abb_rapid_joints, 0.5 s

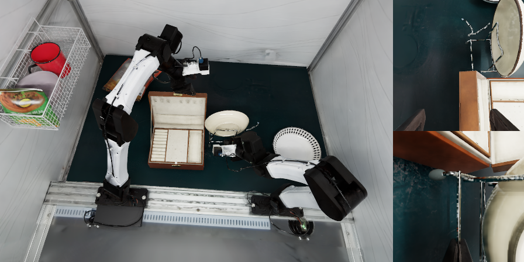R joints 38 75 15 23 -2 -65, 251 -107 55, 61 51 -61, 71 0 71, 3. L joints -24 119 130 -82 30 61, 383 49 266, 7 -58 -81, -100 -3 -6, 71. Camera -158 10 927, 46 2 -89, 6 -100 1
T_ROB_R: MoveAbsJ [37.6,75.4,15.0,22.8,-1.9,-65.4], vmax, fine, tool0;
T_ROB_R: g_MoveTo 3.0;
T_ROB_L: MoveAbsJ [-24.0,119.1,130.4,-81.5,30.3,60.6], vmax, fine, tool0;
T_ROB_L: g_MoveTo 70.8;

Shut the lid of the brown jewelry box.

T_ROB_R: MoveAbsJ [15.9,69.2,13.3,7.5,-33.8,-95.3], vmax, fine, tool0;
T_ROB_R: g_MoveTo 0.0;
T_ROB_L: MoveAbsJ [-24.8,113.1,111.6,-64.3,27.7,59.4], vmax, fine, tool0;
T_ROB_L: g_MoveTo 70.2;
